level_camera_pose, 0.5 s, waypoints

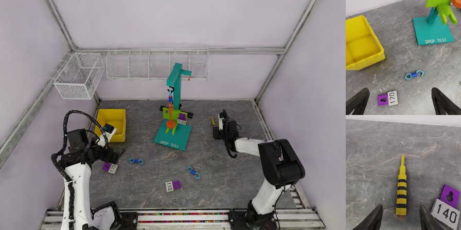R 277 817 562, -5 63 77, 100 -2 8, 52. L -262 675 365, 30 72 63, 91 -1 -42, 93. Camera 877, 1 77 63, 100 -1 0
R569704390495563577600498508052 L434669341530572563591499458093

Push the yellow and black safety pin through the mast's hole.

R569710393495564577600499508044 L434669341529571564591499458093
